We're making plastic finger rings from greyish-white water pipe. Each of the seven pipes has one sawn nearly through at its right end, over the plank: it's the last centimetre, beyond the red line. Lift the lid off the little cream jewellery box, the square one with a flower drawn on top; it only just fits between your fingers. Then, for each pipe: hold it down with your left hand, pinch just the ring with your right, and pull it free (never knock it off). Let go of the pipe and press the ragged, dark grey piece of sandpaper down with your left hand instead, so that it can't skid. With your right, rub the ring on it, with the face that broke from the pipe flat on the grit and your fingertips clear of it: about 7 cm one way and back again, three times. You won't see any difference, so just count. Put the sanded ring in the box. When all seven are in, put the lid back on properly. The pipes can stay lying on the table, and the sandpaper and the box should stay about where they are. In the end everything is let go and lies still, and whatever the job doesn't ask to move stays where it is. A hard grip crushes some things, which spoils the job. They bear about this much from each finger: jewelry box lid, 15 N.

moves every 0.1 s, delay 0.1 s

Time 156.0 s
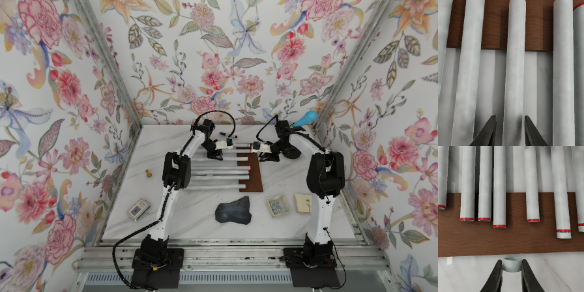C550 R559700398449586507503494600020 L509712409554584498502497400032

R506510464496504482490 L531433485516484481500
R508510479498504486490 L538427502521488479506
R508509492499503489490 L540430516521494479506
R509509501500502493490 L538441524518499479500
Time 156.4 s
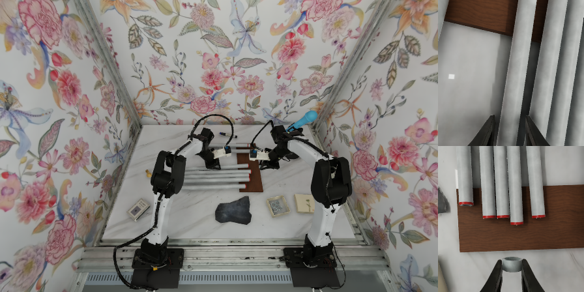C550 R558700385461592504504498600020 L506713395550586502519491402034

R507511491499502490490 L532450504515493481500
R506511480498503487490 L529451485514487481500
R505510472497503484490 L528445473515482480500
R503507472498503484490 L535441470517481480500
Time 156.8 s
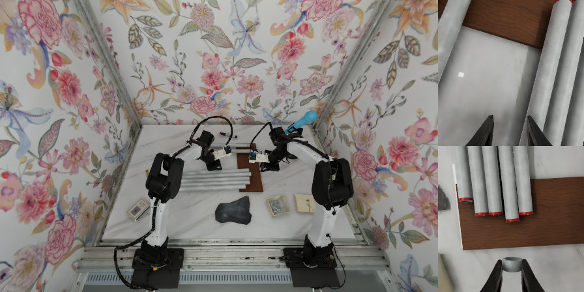C550 R559701381467594504506498600020 L506711393550585516532499405037

R506507482498503486490 L536445487516486480500
R509509482497504486490 L534444492518485479500
R509511481497504485490 L533443491518484478500
R508510481497503486490 L530444489517487479500
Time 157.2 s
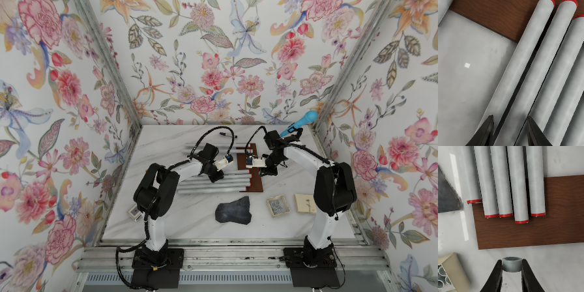C550 R557701375476597505508497600020 L507710380544585529549504413037

R506508480497503486490 L535442484517487478500
R506507482497504486490 L535444482516486478500
R507507483497503486490 L533448481515487478500
R506507482497503486490 L535447479515487478500
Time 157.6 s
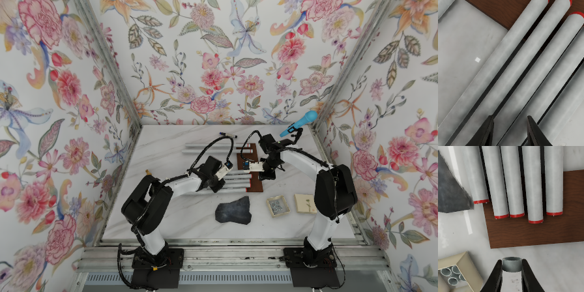C550 R556702370485599503509498600020 L507709369537583542563511423037

R506506482497503485490 L535449478515485477500
R506506482497503486490 L534451476513486477500
R503505482497503486490 L535454473512485476500
R502505482497504485490 L535456473512484476500
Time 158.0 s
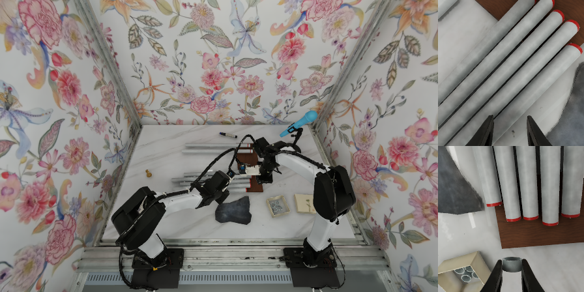C550 R554702365493600502511499599020 L509707358530578554573517434037

R501504483498503485490 L534459471511484476500
R499503484498503485490 L536463467509483476500
R496502486498504485490 L534466466508481476500
R495502488498504485490 L532470465506481477500
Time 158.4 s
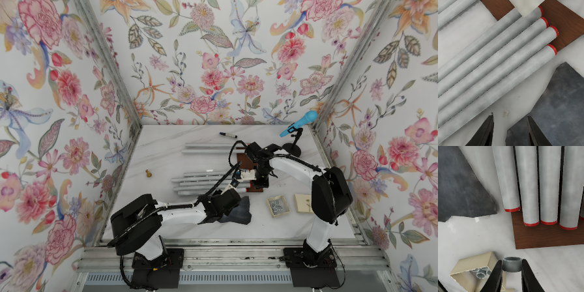C550 R551702359502600500512500599020 L513704347523571566583522448037

R491506487498504484490 L534475466505480477500
R489511485497504483490 L537479466504478477500
R492512487497503484490 L535482470502481478500
R487514486497504483490 L534487469501479478500
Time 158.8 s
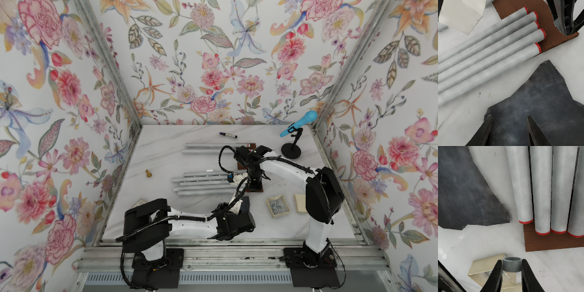C550 R544701354510600499514499599020 L519703336513563576591523466037

R483516485497504482490 L533491467501476478500
R488514490498503484490 L528491474499481480500
R488517488498503484490 L525496475498482481500
R492516488498503484490 L518497479497483482500
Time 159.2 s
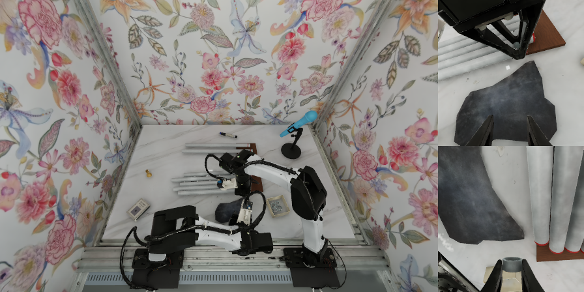C550 R534703349518598497516501599020 L526704328503557582597518484037

R491515491499503485490 L521499481497484483500
R493516489499502486490 L519503482496487484500
R497515489499501487490 L516503485495489485500
R500514492499501487490 L516503488495490485500
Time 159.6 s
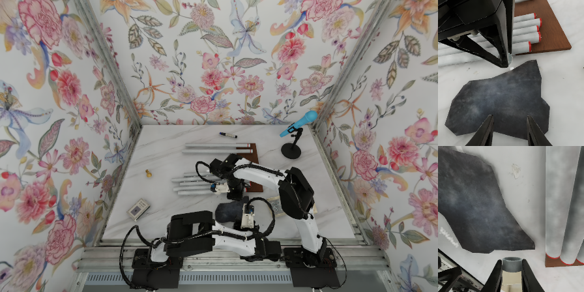C550 R528706346524597495519501598020 L528706326494553584599514499037

R501514495499501488490 L517502488495492486500
R504513497499500489490 L516500488494494487500
R507514498499500490490 L515500489494496488500
R509514499500499491490 L514501491493497488500
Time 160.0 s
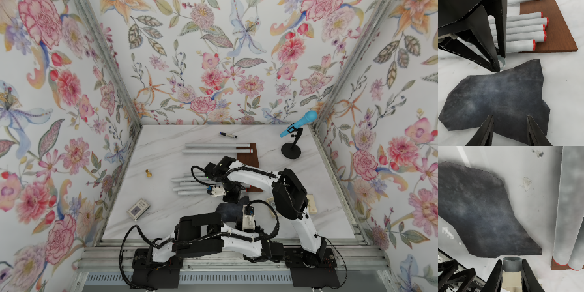C550 R525708344527596494521501598020 L529708326489552585599511506037

R509516500500499491490 L514503492493498488500
R509519500500498491490 L515505493493499488500
R509520500500498491490 L515505492493499488500
R510519501499498491490 L515504492493499488500
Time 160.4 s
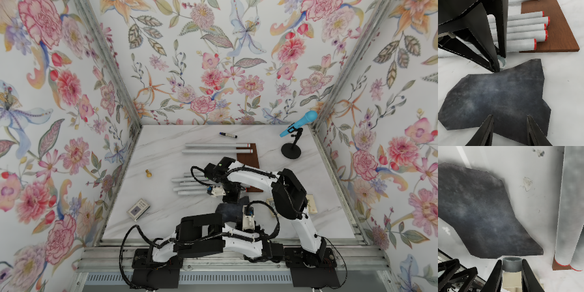C550 R525708344527596493522501598020 L529709326488552585599511507037

R510517501499498491490 L513503492493499489500
R510516501500498492490 L513502491493500489500
R509515501500498492490 L513502491493500489500
R510514501500498492490 L513501491493500489500
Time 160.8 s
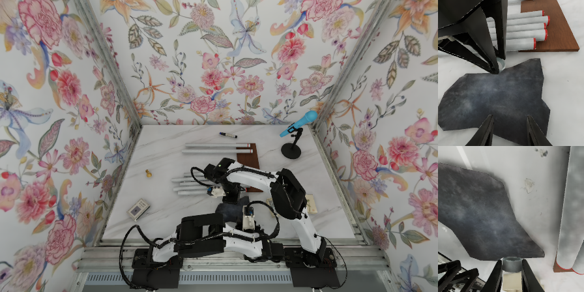C550 R525709344528596493522501598020 L529710326489552585599510507037

R508512501500498493490 L513500491493500490500
R506507500500498495490 L510499491493500492500
R504502500500498497490 L507497493494499494500
R503499499 L505496495496499496500
